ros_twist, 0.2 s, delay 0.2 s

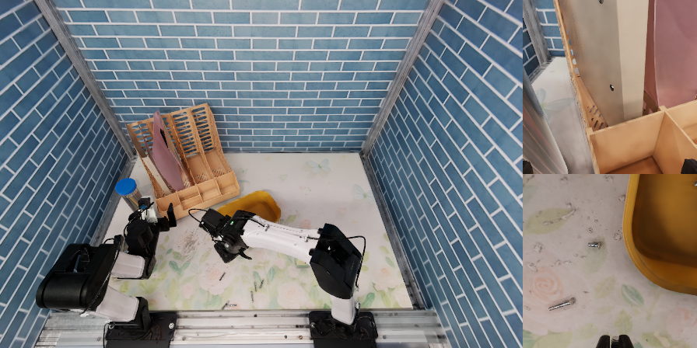R 206 39 104, 19 14 -97, 63 -77 1, 8. L 361 323 118, 97 12 -20, 12 -99 -3, 93. Camera -122 -51 901, 63 -1 -77, -1 -100 1

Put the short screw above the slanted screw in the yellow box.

right_twist: {linear: {x: 0.124, y: -0.010, z: 0.021}, angular: {x: -0.03, y: 0.03, z: -0.17}}
right_gripper: {position: 0.002}
left_twist: {linear: {x: 0.000, y: 0.000, z: 0.000}, angular: {x: 0.00, y: 0.00, z: 0.00}}
left_gripper: {position: 0.093}
